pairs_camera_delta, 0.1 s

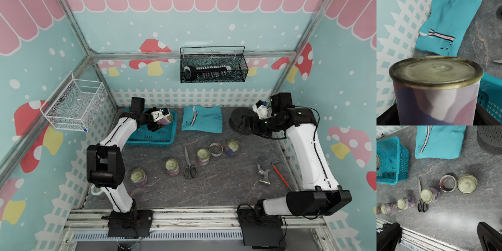R 266 19 718, -42 19 89, 90 25 37, 92. L -153 -32 896, 52 0 85, 33 92 -20, 74. Camera 881, 1 -62 -79

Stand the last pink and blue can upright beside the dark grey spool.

R: position x=-12 y=-9 z=-1 rotation rx=-3.8 ry=+1.4 rz=+5.6 grip=+2 | L: position x=+39 y=-11 z=-15 rotation rx=+5.7 ry=+5.4 rz=-2.6 grip=-41
